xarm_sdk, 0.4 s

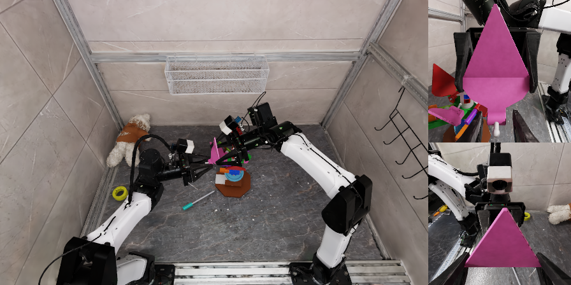R 297 53 340, -25 93 -25, 96 22 -15, 75. L 281 85 306, 23 -97 -1, -96 -23 15, 33. Camera -122 67 897, 64 -1 -77, -1 -100 0
right.set_servo_cartesian([296.8, 52.7, 339.7, -148.8, -72.9, 72.9])
right.set_gripper_position(681)
left.set_servo_cartesian([281.5, 85.3, 305.7, 92.4, -81.2, 11.0])
left.set_gripper_position(304)

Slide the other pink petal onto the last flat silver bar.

right.set_servo_cartesian([296.8, 52.7, 339.2, -148.6, -72.8, 72.7])
right.set_gripper_position(553)
left.set_servo_cartesian([276.4, 109.5, 303.6, 92.9, -81.0, 10.4])
left.set_gripper_position(313)
